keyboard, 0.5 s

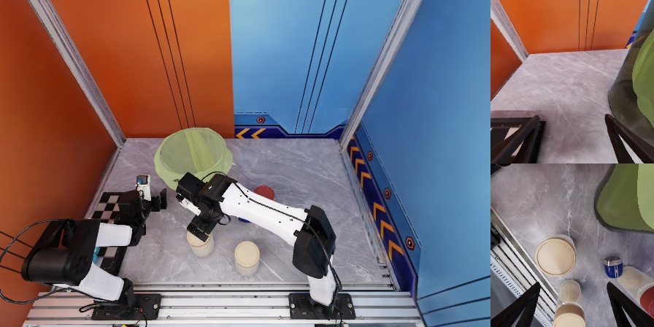R -116 698 331, -20 97 16, 50 -4 86, 94. L -366 782 502, -4 39 92, 100 6 1, 94. Camera 868, 0 77 64, 100 0 0

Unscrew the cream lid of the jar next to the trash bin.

R> a12 f1 s8 k2 q2 l1
